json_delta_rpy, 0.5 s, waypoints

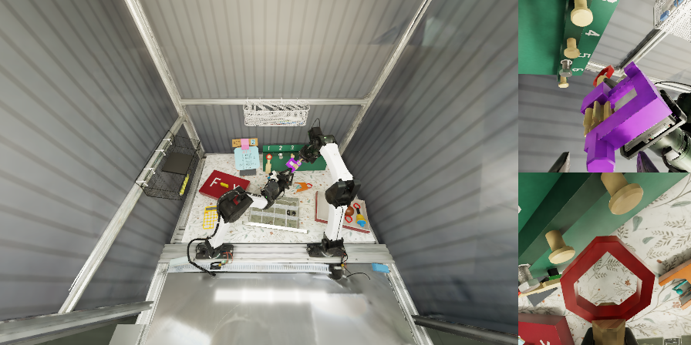R 469 -211 229, 37 23 -90, -54 -74 -41, 17. L 385 -137 206, 75 -64 17, 8 34 94, 46. Camera -147 49 897, 61 1 -79, -1 -100 -2

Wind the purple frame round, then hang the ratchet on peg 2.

{"right": {"position": {"x": -0.7, "y": -0.5, "z": 0.5}, "rotation": {"roll": 0.1, "pitch": -0.2, "yaw": 0.3}, "grip": 0.00}, "left": {"position": {"x": 1.6, "y": -1.8, "z": -0.2}, "rotation": {"roll": 0.6, "pitch": 0.4, "yaw": 0.2}, "grip": 0.30}}
